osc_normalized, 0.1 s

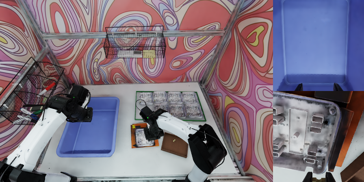R 238 -120 68, 0 5 -100, 20 -98 -4, 16. L 287 228 236, 33 0 -94, -1 -100 -1, 38. Camera -100 -44 873, 66 1 -75, -1 -100 -3

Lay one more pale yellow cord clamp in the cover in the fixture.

[-0.006, 0.007, -0.038, -0.016, 0.017, 0.012, 0.75, 0.000, 0.000, 0.000, 0.000, 0.000, 0.000, 0.18]
